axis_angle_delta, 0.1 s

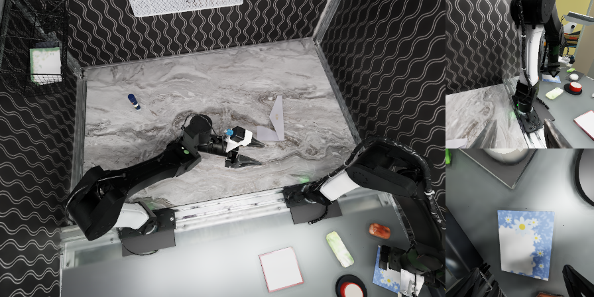R -284 -474 73, -30 -13 -94, 50 82 -28, 92. L 106 -93 254, -36 -93 -7, -93 36 1, 51. Camera -111 50 889, 37 -7 -93, -18 -98 0

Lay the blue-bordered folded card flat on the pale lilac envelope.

right position: 0.3 -0.3 -2.5; rotation: 0.34 -0.92 0.18 5.4; gripper: 9.2
left rotation: -0.35 -0.94 -0.06 0.1; gripper: 5.0
